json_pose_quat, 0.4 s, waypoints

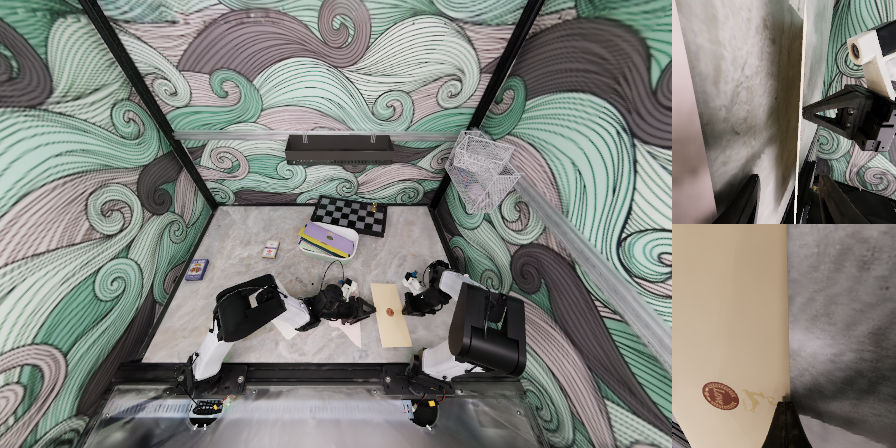R 199 -310 14, -2 38 -92, 4 -92 -38, 0. L 192 -180 29, 6 -93 -36, 4 -36 93, 44. Camera -59 -63 801, 65 0 -76, 0 -100 0
{"right": {"position": [0.199, -0.310, 0.014], "rotation": [0.195, -0.981, -0.019, 0.005], "gripper": 0.000}, "left": {"position": [0.192, -0.180, 0.029], "rotation": [0.564, 0.825, 0.032, 0.011], "gripper": 0.044}}

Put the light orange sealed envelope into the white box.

{"right": {"position": [0.199, -0.310, 0.006], "rotation": [0.221, -0.975, -0.029, 0.008]}, "left": {"position": [0.194, -0.187, 0.036], "rotation": [0.570, 0.821, 0.028, 0.015]}}
